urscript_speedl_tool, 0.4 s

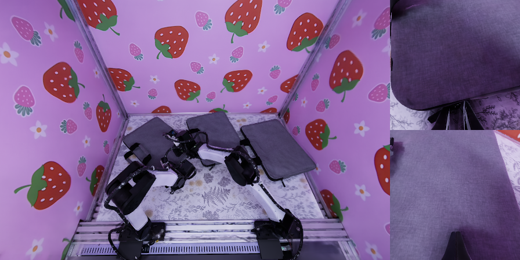R -132 834 565, -60 62 51, 65 0 76, 0. L -157 865 393, -42 75 52, 83 8 55, 17. Camera 879, -1 77 64, 100 1 0

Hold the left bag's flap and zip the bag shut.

speedl(in_tool([0.000, 0.000, 0.000, 0.00, -0.01, 0.00]), a=5) # right
rq_move(255) # right
speedl(in_tool([0.000, 0.002, 0.000, 0.00, 0.01, 0.00]), a=5) # left
rq_move(209) # left
